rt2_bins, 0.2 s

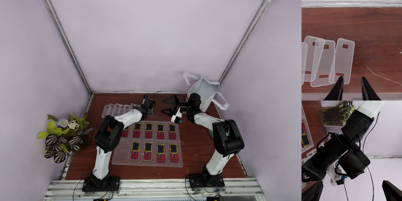R 364 -62 265, 2 100 -1, 2 1 100, 94. L 462 45 96, 68 -8 -73, -8 -100 3, 28. Camera -127 56 903, 65 -5 -76, -4 -100 3

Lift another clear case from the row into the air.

0 128 128 128 128 128 128 1 128 128 128 128 128 128 181
